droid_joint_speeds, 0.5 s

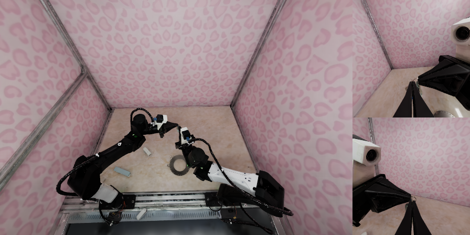R joints 57 67 34 47 39 -11, 283 -66 324, 94 29 19, 29 -96 4, 2. L joints -32 89 62 30 51 9, 307 -42 326, 13 -99 2, -97 -13 -19, 2. Camera -101 -45 888, 63 0 -77, -2 -100 -1

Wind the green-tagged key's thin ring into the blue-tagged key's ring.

[-0.02, -0.01, 0.00, -0.01, -0.02, 0.01, 1.00, 0.00, 0.00, 0.00, 0.00, 0.00, 0.00, 1.00]
